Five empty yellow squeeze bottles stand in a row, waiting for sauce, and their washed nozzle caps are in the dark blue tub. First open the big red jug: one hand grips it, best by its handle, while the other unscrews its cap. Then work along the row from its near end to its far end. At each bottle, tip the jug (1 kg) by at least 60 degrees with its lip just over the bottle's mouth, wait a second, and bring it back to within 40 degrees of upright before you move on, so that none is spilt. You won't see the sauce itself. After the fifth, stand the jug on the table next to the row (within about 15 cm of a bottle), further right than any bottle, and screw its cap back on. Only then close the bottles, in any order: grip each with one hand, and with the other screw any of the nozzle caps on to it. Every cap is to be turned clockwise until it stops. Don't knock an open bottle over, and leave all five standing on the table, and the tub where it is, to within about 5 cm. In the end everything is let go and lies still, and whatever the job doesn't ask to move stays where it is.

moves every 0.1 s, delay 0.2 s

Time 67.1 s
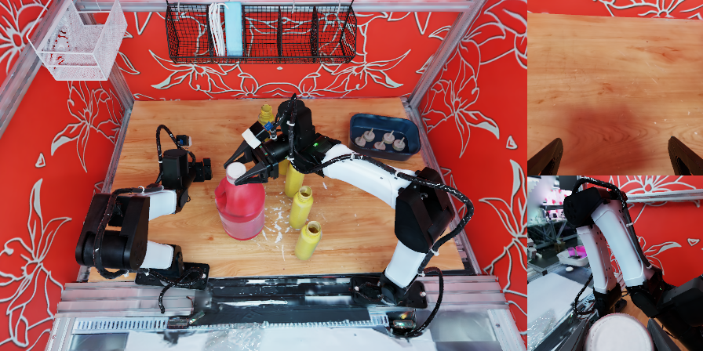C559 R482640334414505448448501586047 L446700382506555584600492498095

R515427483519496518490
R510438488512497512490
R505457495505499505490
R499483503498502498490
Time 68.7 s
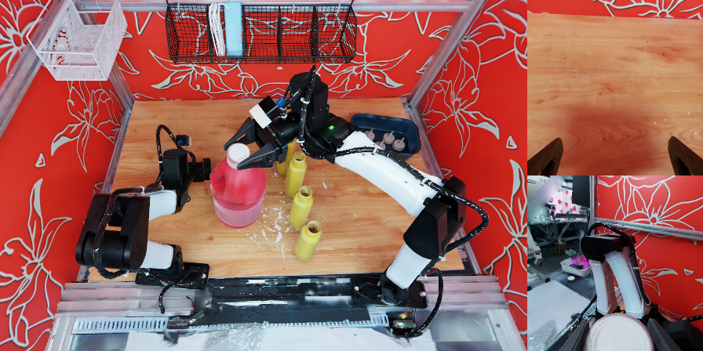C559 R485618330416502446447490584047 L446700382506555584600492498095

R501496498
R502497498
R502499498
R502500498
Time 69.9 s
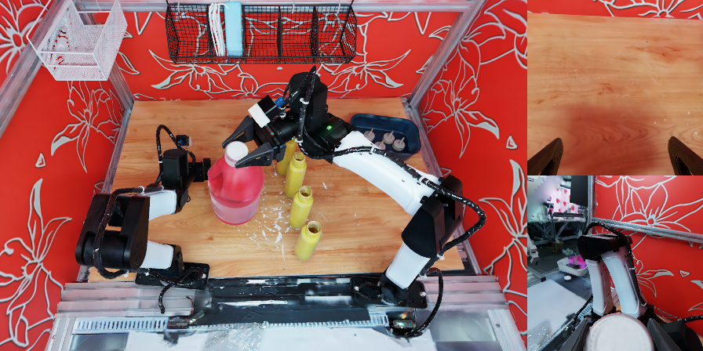C559 R485618331415502447447488584047 L446700382506555584600492498095

R500482501497509498490
R500466503495517498490
R502450502494523497490
R504436501494526498490
R506427500494527498490
R510427503495529499490
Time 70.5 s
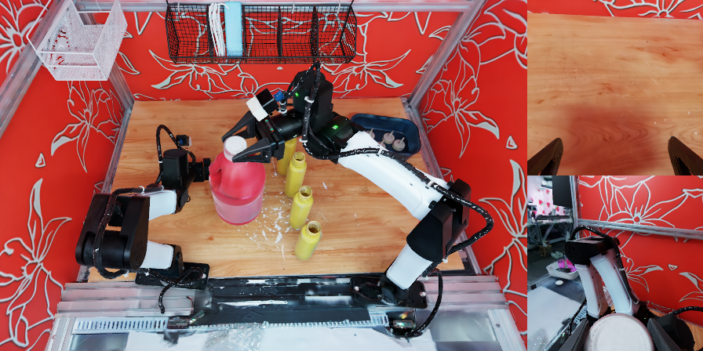C559 R484613333409503459459494591047 L446700382506555584600492498095

R513433508495530499490
R519444514495532500490
R523452519495532500490
R531461524496533500490
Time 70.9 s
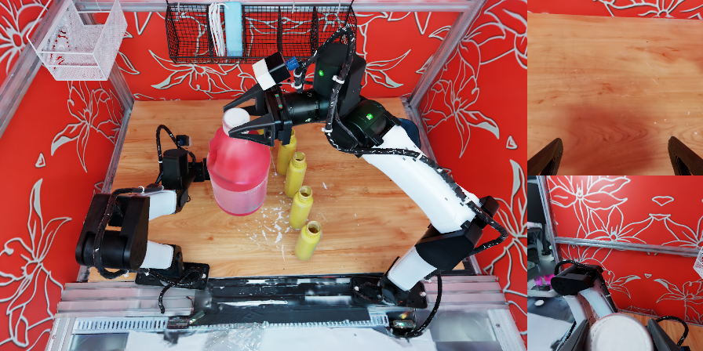C559 R487589332401502483483495598047 L446700382506555584600492498095

R537464527497533501490
R544469528499533503490
R549471528500532504490
R541474523501526505490
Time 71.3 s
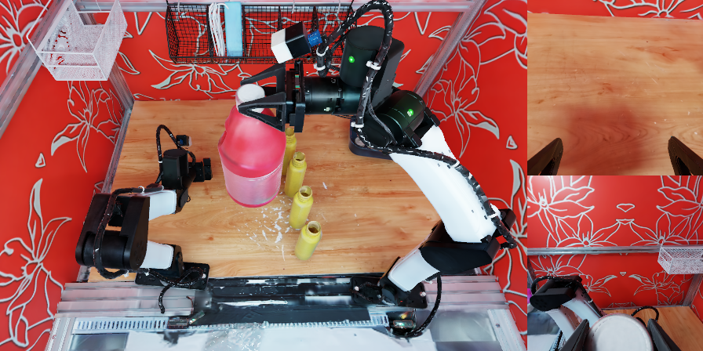C559 R493582336400505506506499600047 L446700382506555584600492498095

R540476523502525506490
R540479525502526506490
R532483523502522506490
R536485526502524505490
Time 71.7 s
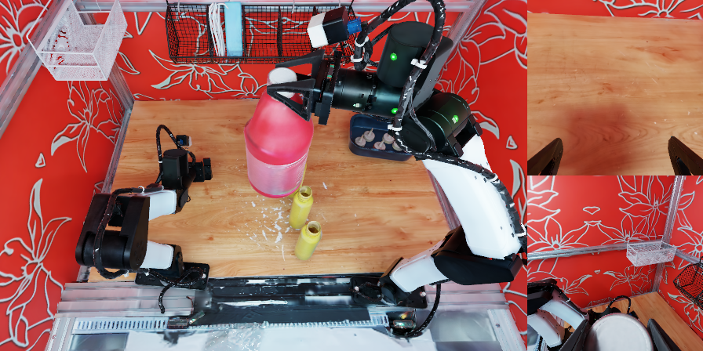C559 R506577342405505531531499595047 L446700382506555584600492498095

R540486528503525505490
R534487526503522505490
R538486526503524506490
R541484526504525506490
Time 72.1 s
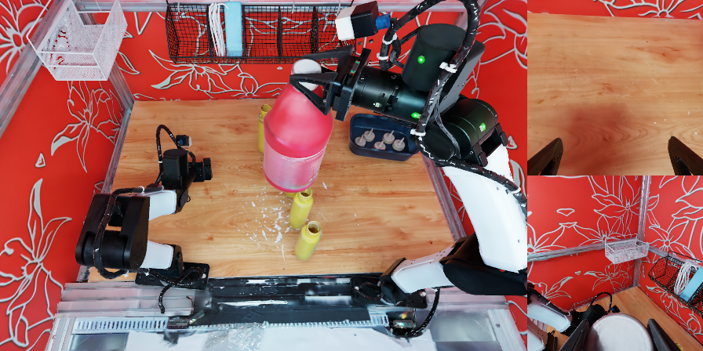C559 R517577347413505549549499587047 L446700382506555584600492498095

R534484522504521506490
R539483523505523507490
R542484525505525507490
R536484523505522507490
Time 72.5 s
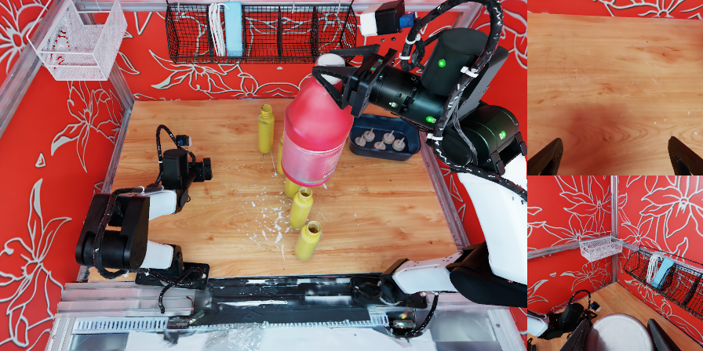C559 R527577352423506563564499577047 L446700382506555584600492498095

R540484524506524507490
R543484525507525507490
R537484522507522507490
R541485522508524507490
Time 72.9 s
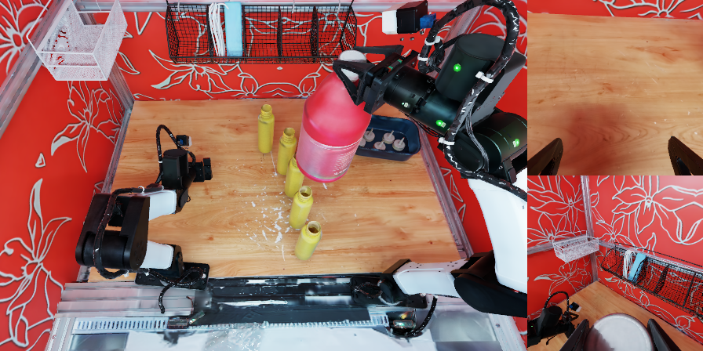C559 R536578356434507575575499566047 L446700382506555584600492498095

R543486522509526507490
R537485519510522508490
R538489519511524508490
R539491519513526509490
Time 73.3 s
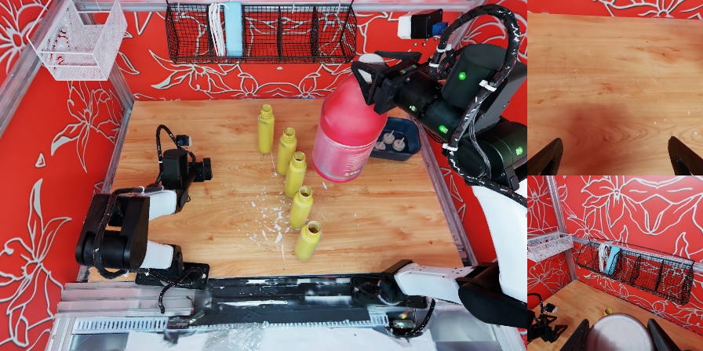C559 R548584361452510587587499549047 L446700382506555584600492498095

R532485516513522509490
R530490514513524509490
R528494512514526510490
R524492510514524510490
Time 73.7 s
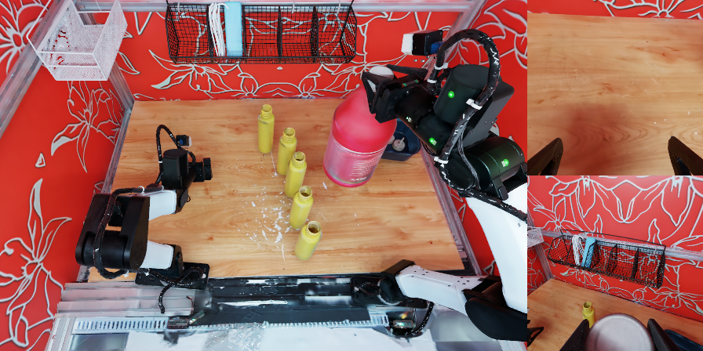C559 R554591363465512593594497535047 L446700382506555584600492498095

R520498509512524510490
R518501508512526510490
R517499507513525511490
R517504505511526510490
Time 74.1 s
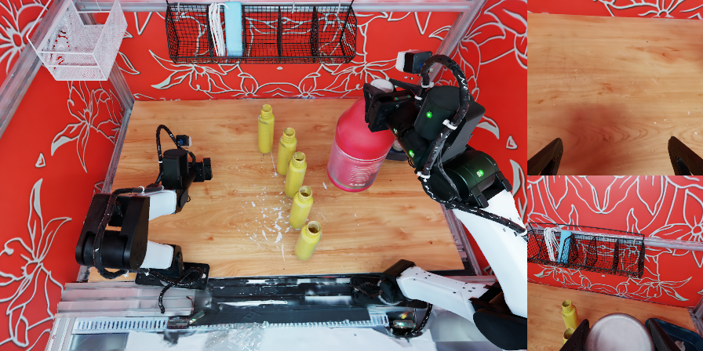C559 R558602365484511598598495517047 L446700382506555584600492498095

R518507505510528510490
R518506503510527509490
R518511501509528509490
R517516501508529508490
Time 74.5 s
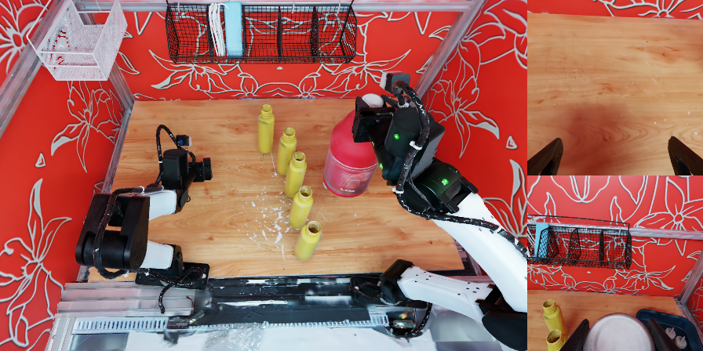C559 R558613366500511599600494501047 L446700382506555584600492498095

R515516501508528507490
R513520501506528505490
R512521501505527504490
R511520500504525504490
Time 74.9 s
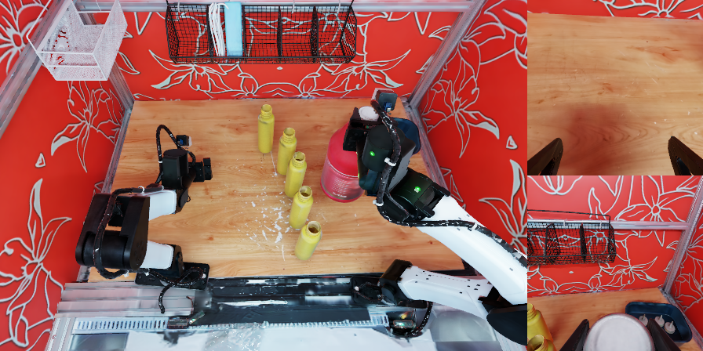C559 R560620366515508598599495485047 L446700382506555584600492498095

R511518499504522503490
R510513499503519503490
R510512498503518502490
R509512498502517501490
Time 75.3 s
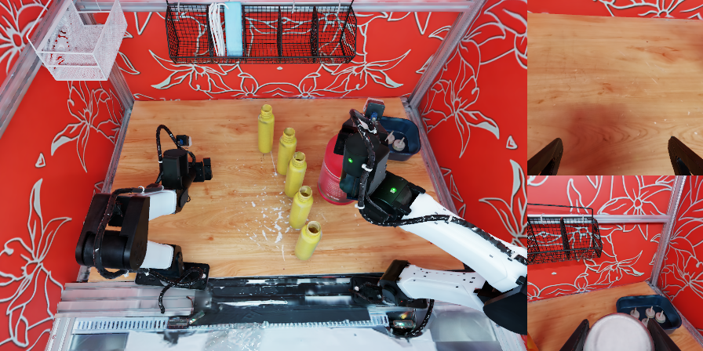C559 R561627366531507595595496470047 L446700382506555584600492498095

R508513498502516500490
R507515498501515499490
R507516497500514499490
R507516497500514498490
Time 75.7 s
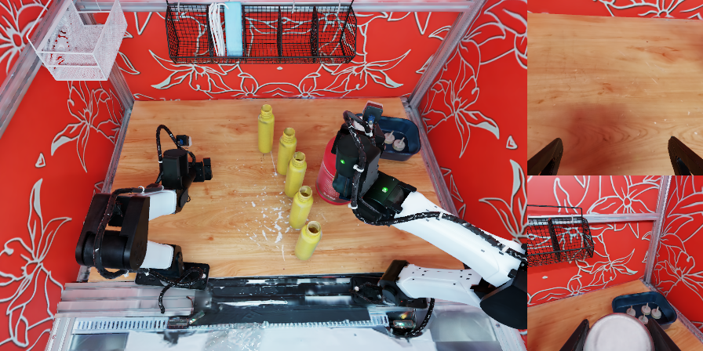C559 R561629366537506593593498463047 L446700382506555584600492498095

R507516496500514498490
R507514497499513497490
R507512497499512496490
R507510497499510496490
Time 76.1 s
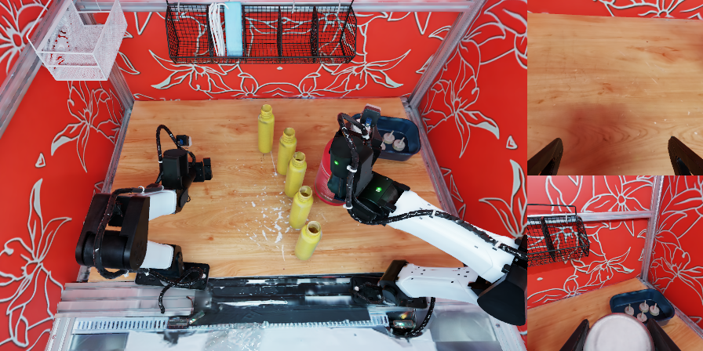C559 R561630366541506591591499459047 L446700382506555584600492498095

R507509496499510496490
R507509496499510496490
R507509496499510496490
R507508497499509496490
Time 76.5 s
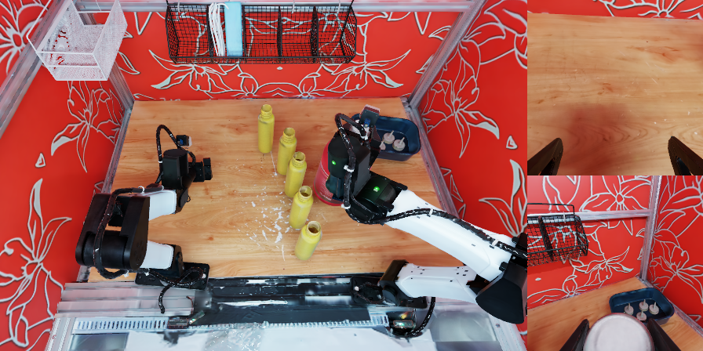C559 R561631366542506591591500458047 L446700382506555584600492498095

R507505496499508497490
R508502496500506497490
R506500496500505498490
R504500498500503498490
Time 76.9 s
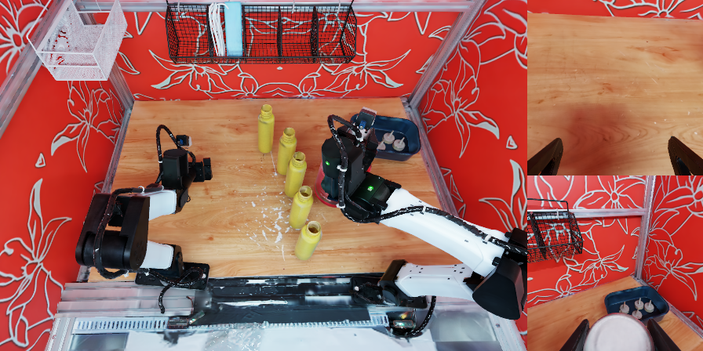C559 R562633366547506588588498453047 L446700382506555584600492498095

R502499499
hold
hold
hold
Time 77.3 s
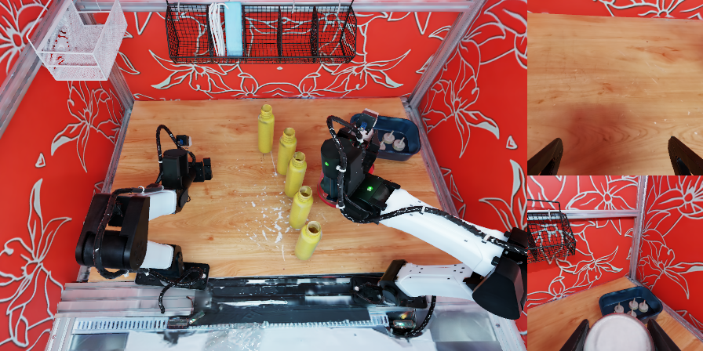C559 R563633365550505586587497450047 L446700382506555584600492498095

hold
hold
R499505501500499501490
R499509501501499502490
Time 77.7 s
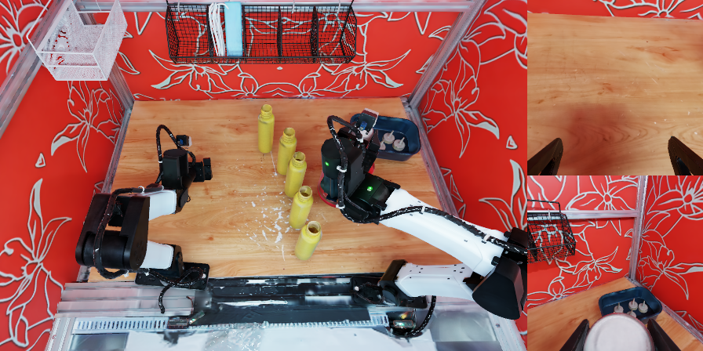C559 R563633365550505587587497450047 L446700382506555584600492498095

R499514501501499503490
R499517501502499503490
R498512501502499503490
R498510501502499503490
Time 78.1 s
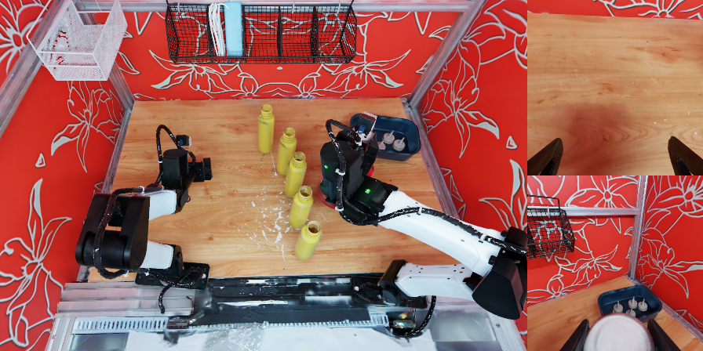C559 R563637365550505586587496450047 L446700382506555584600492498095

R498506502502499503490
R498507502502499503490
R498507502
R498508501500499501490
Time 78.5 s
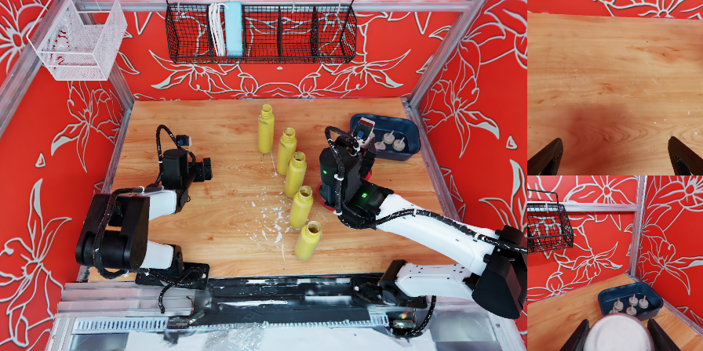C559 R564640365550504586587498450047 L446700382506555584600492498095

R498508501499499500490
R498509501499499499490
R498508501
R498507501
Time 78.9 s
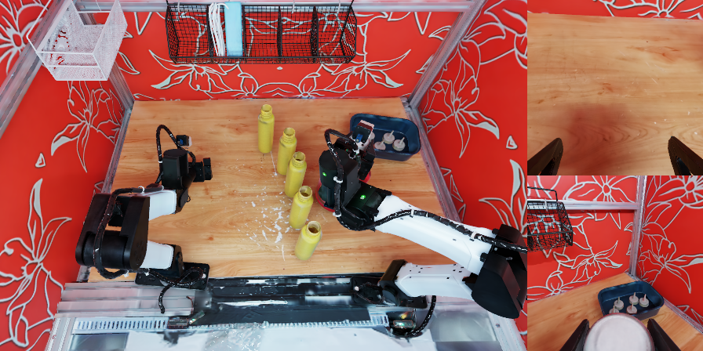C559 R564642365550504586586498450047 L446700382506555584600492498095

R497507502
R497507502498498499490
R497507502498498499490
R497507502498498499490
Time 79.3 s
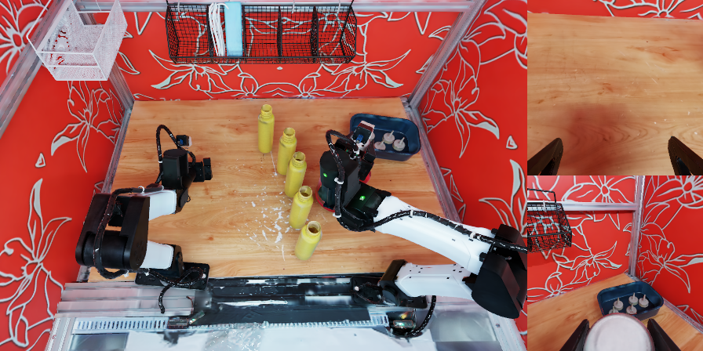C559 R564642364551504586586499449046 L446700382506555584600492498094

R497507502498498499490
R497507502498498499490
R497507502498498499490
R497507502498498499490
R497507502498498499490
R497507502498498499490
R497507502498498499490
R497506502498498499490
R498506501
R498506501
R498506501
R498506501498499499490
R498506501498498499490
R497505501498498498490
R497505502498498498490
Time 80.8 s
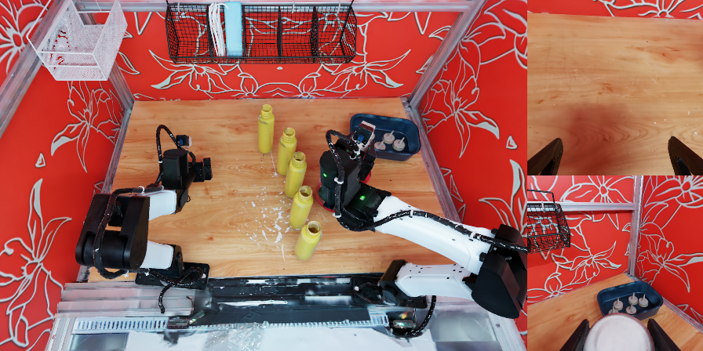C559 R564642364552504586586499448047 L446700382506555584600492498095

R497505502498498498490
R496511502496497496490
R495517502494497494490
R496517502494497494529 L509494501500505500481
R496516502494497494529 L518489503500510499481
R493515497494494494526 L528480504500516499490
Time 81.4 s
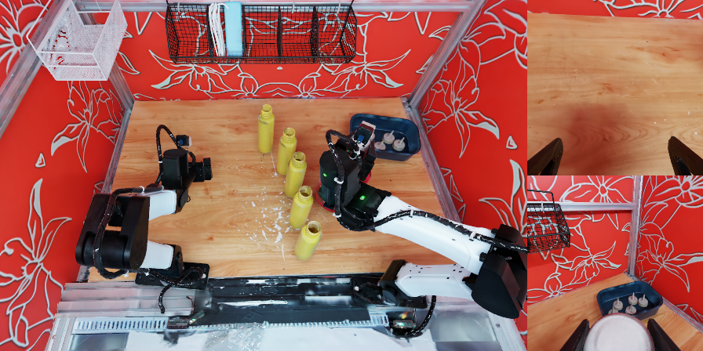C559 R564642364551504586586499449049 L446700382506555583600492498086

R497502489497494495500 L537470507501521499500
R500494486499495497500 L534472506501519499500
R498492480499490497500 L536475503499520499500
R497489476499486496500 L538479499497522500500
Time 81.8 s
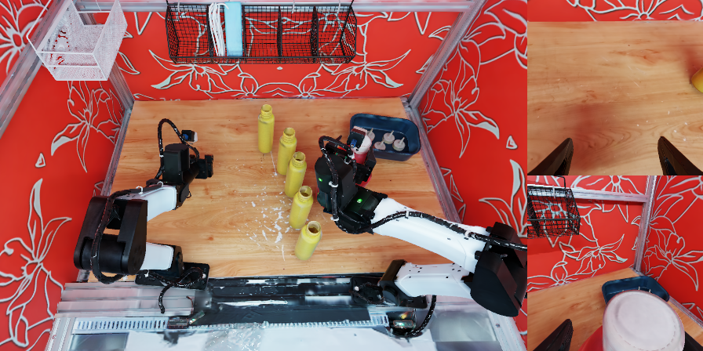C559 R561648364544507589590495456075 L452695384516554583599491486076

R499489477500487496500 L533481499498520500500
R502489479500486495500 L535478498499521499500
R506490481500486494500 L537478497498522499500
R507492484500488494500 L534480497498520499500
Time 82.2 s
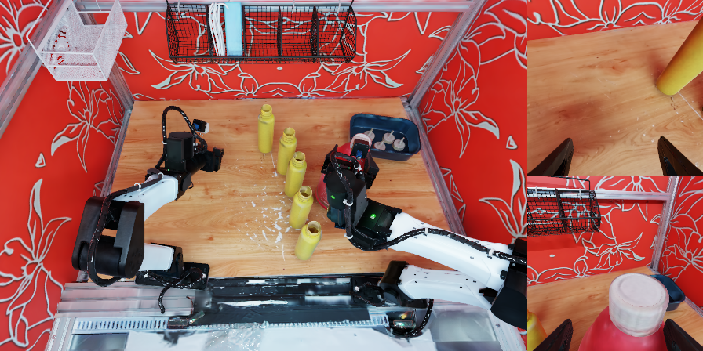C559 R558647358528508596596498472075 L461688386532554578594490469076

R507491484500486494500 L536478498499521499500
R507493485500484493500 L537481495498523499500
R507495487499487492500 L532486495497520499500
R510496490500486493500 L534482494498522499500
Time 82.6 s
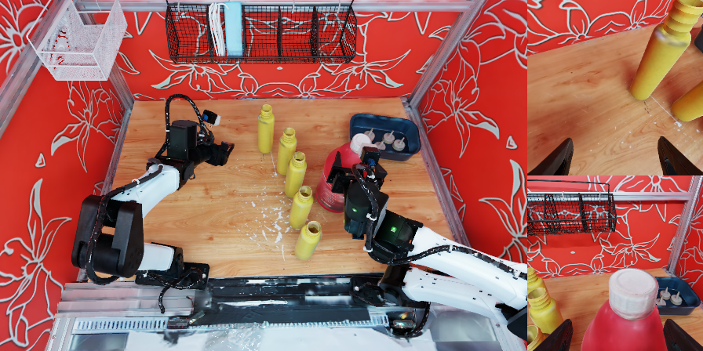C559 R558646352508509599600500492075 L472680387548553570586489450076

R512498494499484493500 L536480493498523499500
R512501496500488492500 L532483494498520499500
R510499496501486493500 L534481492498522498500
R507500497501484494500 L536481491498523498500
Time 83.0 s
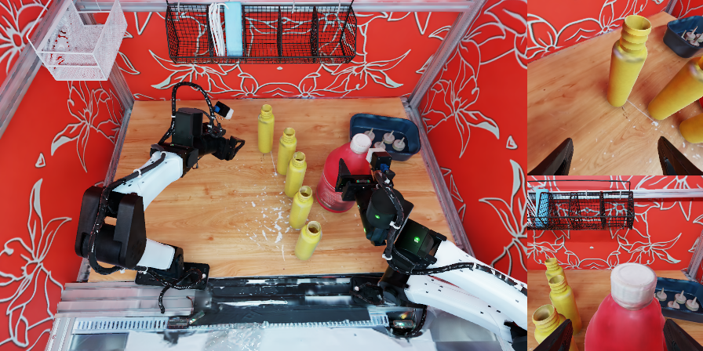C559 R561645350492509599600502508075 L481673387561552560575488434076

R507501498500487493500 L531485492498520498500
R506498496501486494463 L533483490499522497500
R503495495503484495463 L535482488499524497500
R504494496504488495480 L530484490499520497500
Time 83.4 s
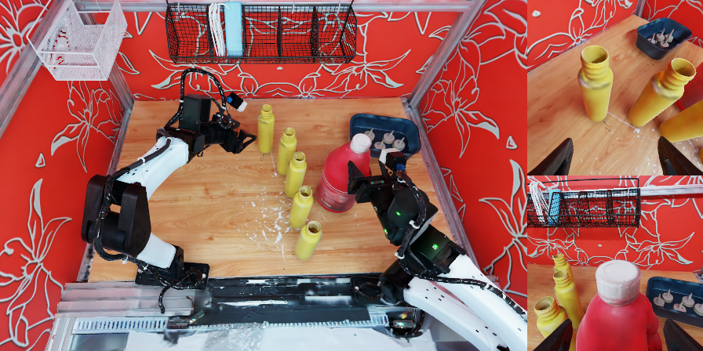C559 R564647350481511597598503519066 L489668388570552549563487423076

R504492495505487495500 L533482489499522496500
R502493494506485495500 L535482487499524496500
R505492496506490495500 L529486490499520496500
R504491496508489494500 L531485487499521495500
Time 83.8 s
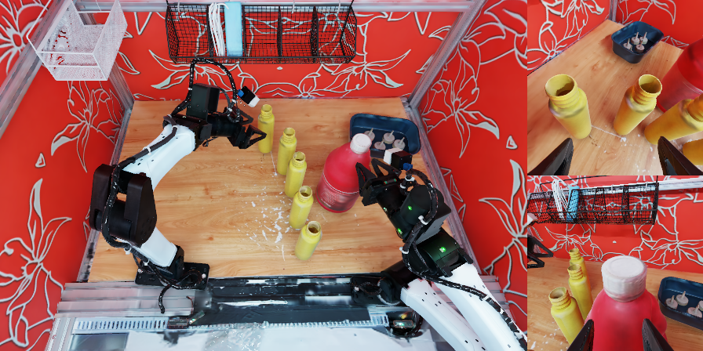C559 R565647349468512594595505532039 L498662387579549535547486413076

R503492497510486493500 L533484484498523495500
R508491499510491493500 L528486488499519495500
R509492503514489490500 L532486485499521494500
R507490506518486488500 L533487482499523494500
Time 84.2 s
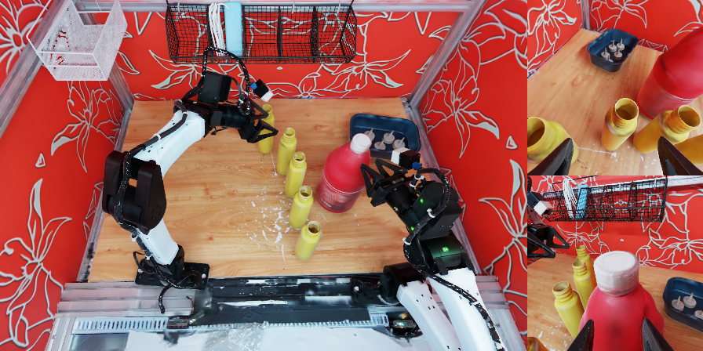C559 R570650350460513591592507539039 L509656387587545519527486405076

R510489507518490488500 L527488486499519495500
R512490509521488486500 L530488483499521494500
R513487510526485483500 L532487480498523493500
R515486509525489484500 L526489485498519494500
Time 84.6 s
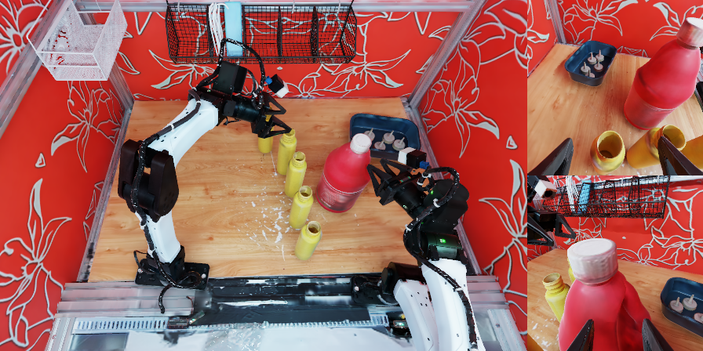C559 R571653352449511586586504550039 L518653385591541504510487401076

R514488509526488482500 L529491480498521493500
R513486509529486480500 L530491475498523492500
R512483507528490481500 L524491481498519493500
R511491507526490482500 L527492476498520492500
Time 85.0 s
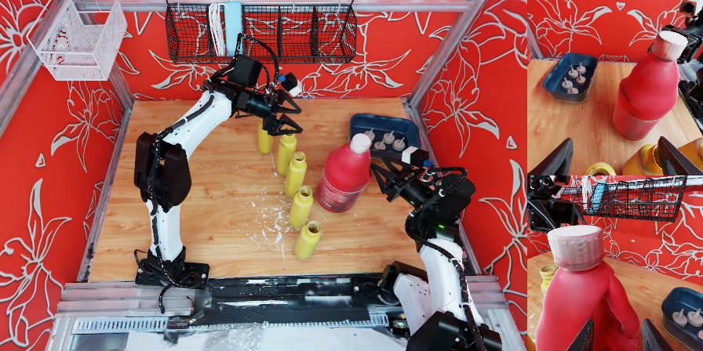C559 R577656357441506581581497559039 L526650383592537490493489401076

R507495505525489482500 L527491474497521492500
R507492504524491483500 L523491478497518492500
R504496502521492486500 L522494476496517492500
R500495499521492487500 L517497476495515493500
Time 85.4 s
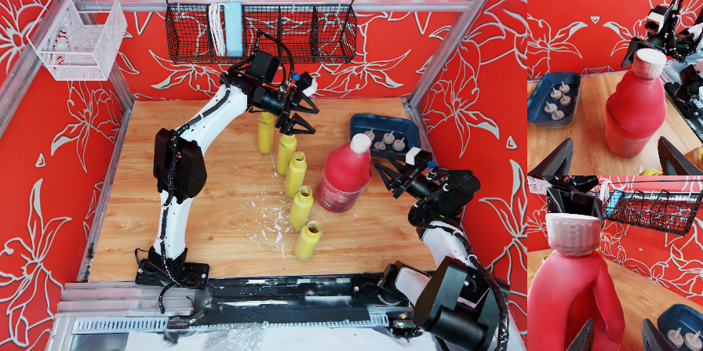C559 R580661360430501571570486570039 L538646380591530472473495404076

R500498500518493489500 L517495479496515493500
R501500500515496491500 L516495482497513494500
R502495501514499492500 L510498484496511495500
R502494501513500492500 L507500485494509497500
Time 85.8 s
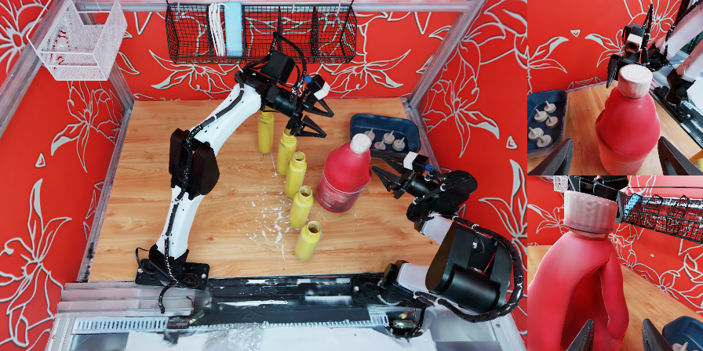C559 R579663360422498562561479576039 L543645376589526463462497408076

R503494502512501493500 L505500487494508497500
R504495503511502494500 L506500488495508497500
R504497505510502495500 L506501487495508497500
R504497505510503495500 L507501486495508497500
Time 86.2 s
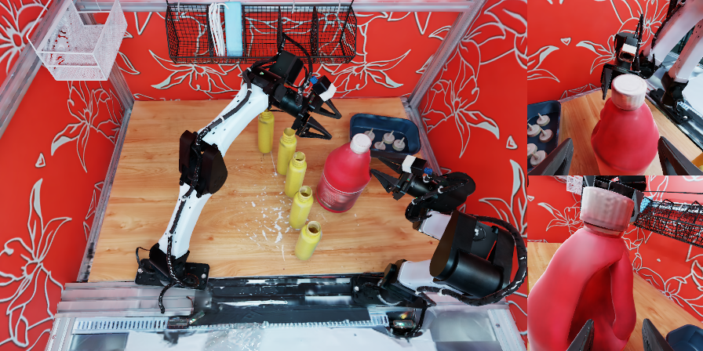C559 R577664358418498557556474579039 L546644373587523457456499410076

R503496505509503495500 L506501486494507497500
R504494504510504495500 L504501489494506498500
R505494505509504496500 L502501492495505498500
R505494505509505496500 L500502494495504499500
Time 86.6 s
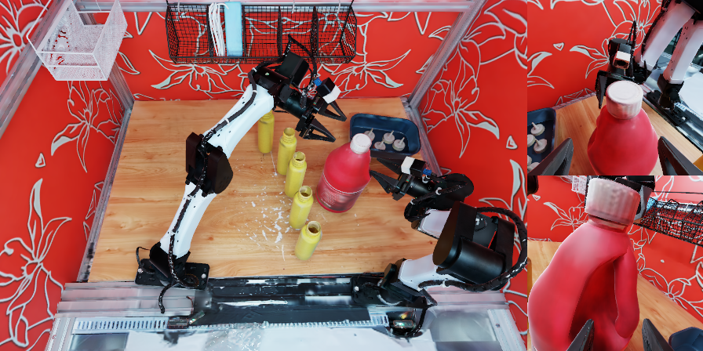C559 R577665358417498555553473580039 L549643371586521453452501412076

R505494505508505497500 L499503495494503499500
R505492505508506496500 L499503495494503500500
R505494505507506497500 L499503495494503500500
R505495505505505498500 L499499495496502499500
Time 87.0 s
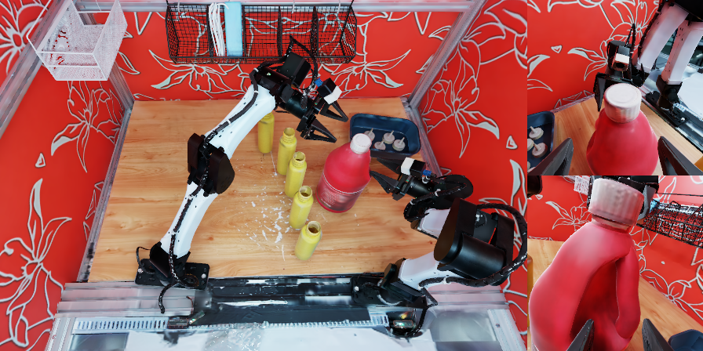C559 R577665358416497554553470579039 L549644371585520451450500413076

R504498504503504499500 L500500496497502499500
R502499503502502499500 L500502498
L500496498
L500496499
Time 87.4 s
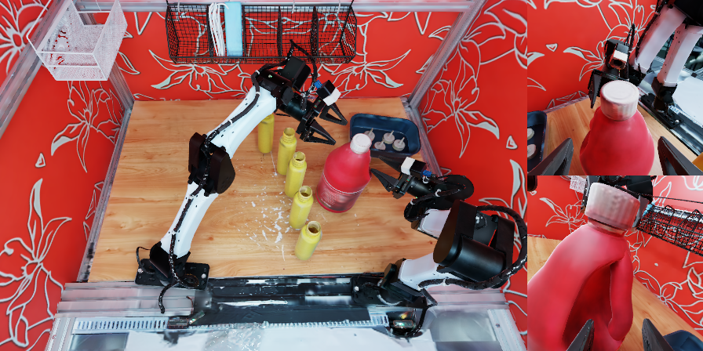C559 R578664359418496557555466576039 L549645370584518449449497414076

hold
hold
hold
hold
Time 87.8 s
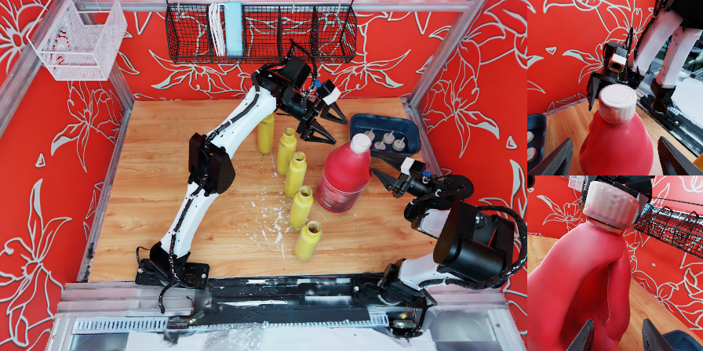C559 R578664359419496558555465575039 L549644369584517449448498415076

hold
hold
hold
hold
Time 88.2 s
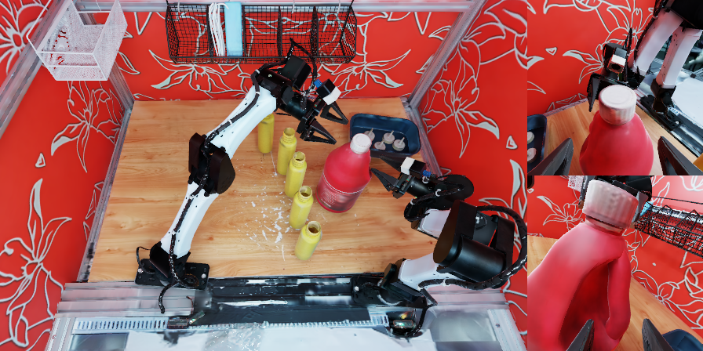C559 R578664359419496558555465576039 L549644369584517449448498415076

R500501502500505500495
R501502505500510500495
R497503509499512500500
R492507511498511501500
R490509513496508502500
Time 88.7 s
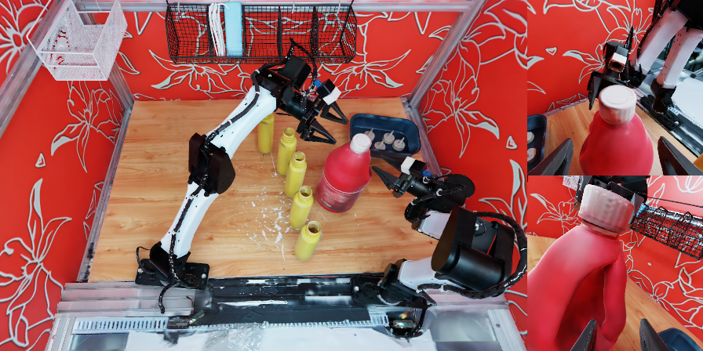C559 R578663360421496562559463572034 L549644369584517449448498415076

R491509513496506502500
R493506511498504501500
R494503509
R495502507500501500500
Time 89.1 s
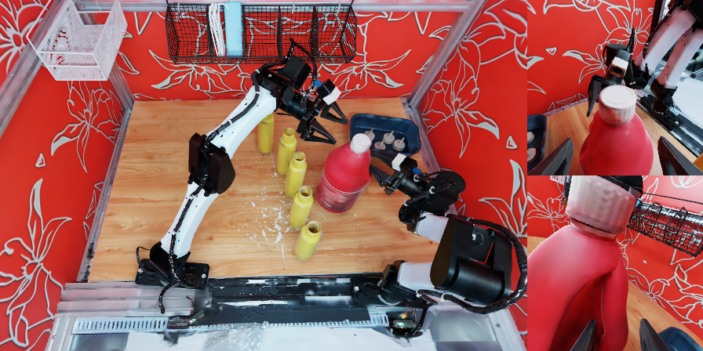C559 R574664363425496566563465569034 L549644369584517449448498415076

R496502507
R496501507500500500491
R496501508500500500491
R496500508500500500495
